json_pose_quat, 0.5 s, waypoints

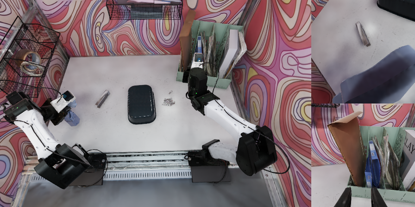R 376 -237 275, 97 -14 -18, -15 -99 1, 28. L 200 356 205, 59 -26 -76, -70 -64 -32, 6. Camera -187 -44 882, 51 -1 -86, -3 -100 -1
{"right": {"position": [0.376, -0.237, 0.275], "rotation": [0.049, 0.767, -0.055, 0.638], "gripper": 0.028}, "left": {"position": [0.200, 0.356, 0.205], "rotation": [0.018, -0.837, 0.424, -0.346], "gripper": 0.006}}

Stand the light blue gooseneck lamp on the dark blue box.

{"right": {"rotation": [0.049, 0.767, -0.054, 0.637]}, "left": {"position": [0.244, 0.216, 0.255], "rotation": [-0.087, -0.662, 0.662, -0.341], "gripper": 0.000}}
